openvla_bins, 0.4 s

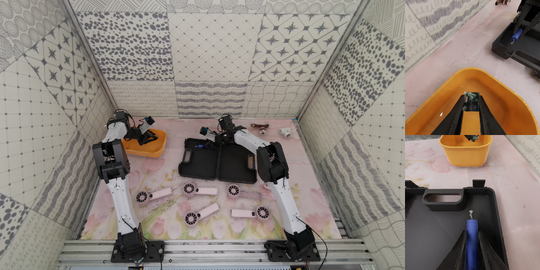R 11 60 1043, -77 34 55, 13 -75 64, 18. L -269 9 1036, 67 13 73, 49 66 -57, 26. Camera 886, 1 -64 -77

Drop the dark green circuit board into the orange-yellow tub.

128 131 132 128 128 128 12 126 132 134 128 128 128 34
